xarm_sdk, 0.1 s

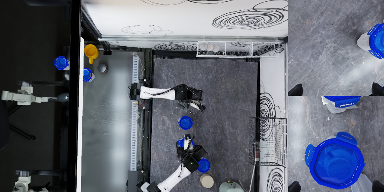R 273 -23 184, 1 23 -97, 99 11 3, 93. L 279 263 239, 32 -20 -93, -56 -83 -2, 94. Camera 23 256 2016, -1 2 -100, 100 2 -1
right.set_servo_cartesian([272.5, -23.0, 184.3, 178.0, -13.4, 96.7])
right.set_gripper_position(839)
left.set_servo_cartesian([279.3, 263.3, 238.9, -179.0, -22.2, -34.7])
left.set_gripper_position(844)

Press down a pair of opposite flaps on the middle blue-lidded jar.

right.set_servo_cartesian([267.6, -30.1, 181.3, 179.0, -8.0, 83.1])
right.set_gripper_position(850)
left.set_servo_cartesian([275.8, 260.6, 235.8, -180.4, -21.3, -34.9])
left.set_gripper_position(846)
